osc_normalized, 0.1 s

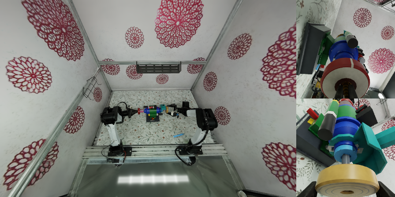R 359 -152 107, 24 95 -19, 57 2 82, 75. L 344 179 105, 17 -98 1, 34 7 94, 7. Camera -137 65 878, 65 -1 -76, -2 -100 0

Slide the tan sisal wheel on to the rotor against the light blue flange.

[0.003, -0.001, 0.001, 0.000, 0.000, 0.000, 0.26, 0.000, 0.000, 0.000, 0.000, 0.000, 0.000, 1.00]
